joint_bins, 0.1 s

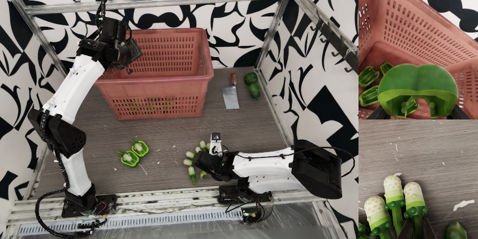R joints 63 60 13 -21 41 61, 176 -202 29, 70 -5 -71, -10 -99 -2, 14. L joints -25 111 125 -51 -13 -45, 482 107 341, 77 -13 -63, 22 -87 45, 66. Camera -186 -45 841, 57 -3 -82, -7 -100 -2

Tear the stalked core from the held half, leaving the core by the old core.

128 129 127 131 128 127 0 128 128 128 128 128 129 170
